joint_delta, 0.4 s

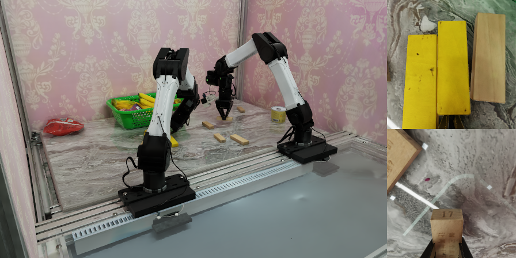R joints 13 121 91 -60 0 -27, 385 -220 40, -2 -1 -100, 63 -78 0, 24. L joints -42 130 91 -45 -35 -78, 390 81 14, 46 37 -81, 62 -79 -1, 3. Camera -706 584 492, 81 -47 -36, -50 -86 -1

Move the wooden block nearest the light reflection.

R523433476472499610488 L545507522528512556499
